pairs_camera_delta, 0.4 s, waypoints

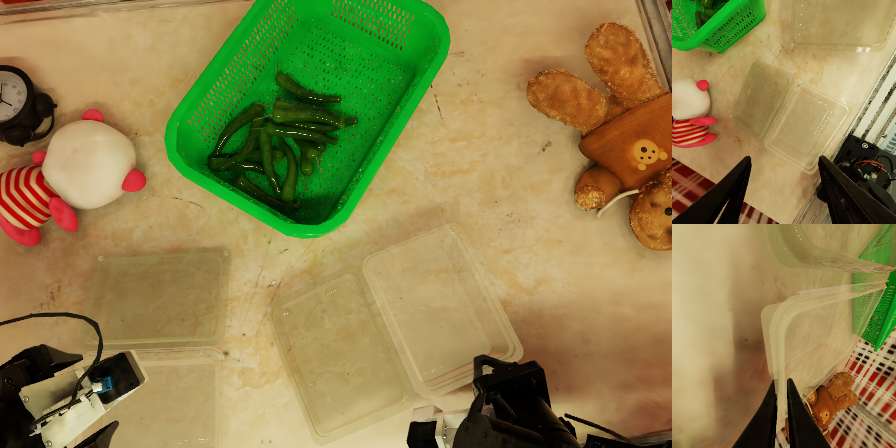R 175 168 646, -15 -32 94, -28 -89 -35, 12. L -242 167 539, 22 -5 97, 50 86 -6, 72. Camera 749, 0 -28 -96

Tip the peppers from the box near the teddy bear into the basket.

R: position x=+10 y=+8 z=+22 rotation rx=-0.3 ry=+3.3 rz=+1.0 grip=-4 | L: position x=+0 y=+0 z=+0 rotation rx=+0.0 ry=+0.1 rz=+0.0 grip=+1
